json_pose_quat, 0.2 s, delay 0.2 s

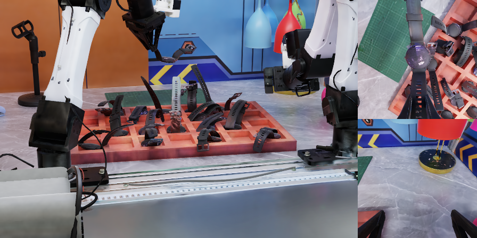R 374 -317 82, 91 -15 -40, -14 -99 4, 96. L 399 46 195, 22 -25 -94, -88 -48 -8, 19. Camera -1071 299 471, 93 -21 -30, -22 -98 0
{"right": {"position": [0.374, -0.317, 0.082], "rotation": [0.055, 0.835, -0.050, 0.545], "gripper": 0.096}, "left": {"position": [0.399, 0.046, 0.195], "rotation": [0.051, 0.843, -0.509, 0.164], "gripper": 0.019}}

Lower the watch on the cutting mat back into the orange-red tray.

{"right": {"position": [0.374, -0.318, 0.082], "rotation": [0.056, 0.835, -0.050, 0.546]}, "left": {"position": [0.331, 0.023, 0.219], "rotation": [0.043, 0.869, -0.462, 0.171], "gripper": 0.014}}
